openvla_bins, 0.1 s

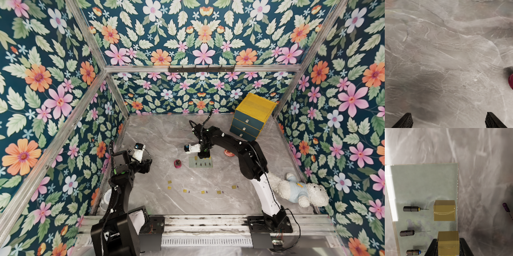R 54 173 974, -16 61 77, 1 -78 62, 20. L -262 175 866, 20 -16 97, 97 18 -17, 70. Camera 906, -1 -63 -78

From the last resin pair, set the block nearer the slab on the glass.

128 128 128 128 128 128 0 128 128 128 128 128 128 195
